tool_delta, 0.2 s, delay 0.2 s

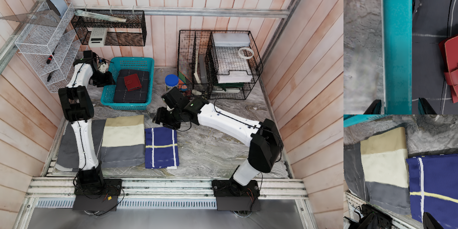R -47 734 421, -56 80 21, 82 58 -2, 51. L -344 842 736, 26 90 34, 96 -27 0, 40. Camera 909, 1 85 53, 100 -1 0

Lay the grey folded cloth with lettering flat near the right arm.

R499499502500500500499 L471509411501504502501
